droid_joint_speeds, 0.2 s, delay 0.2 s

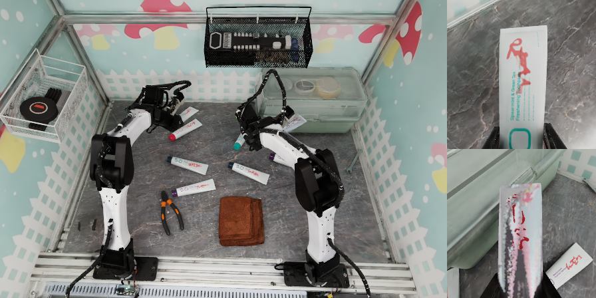R joints 28 117 94 -47 52 72, 459 -206 158, 57 -59 -57, -76 -64 -9, 32. L joints -7 128 103 -32 18 23, 551 198 91, 49 -32 -81, -54 -84 1, 31. Camera -167 -17 970, 56 2 -83, 3 -100 0

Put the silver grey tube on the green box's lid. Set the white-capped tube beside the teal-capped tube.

[-0.28, -0.36, -0.39, 0.69, -0.20, -0.77, 0.79, -0.24, -0.19, -0.33, 0.23, -0.19, -0.20, 0.79]
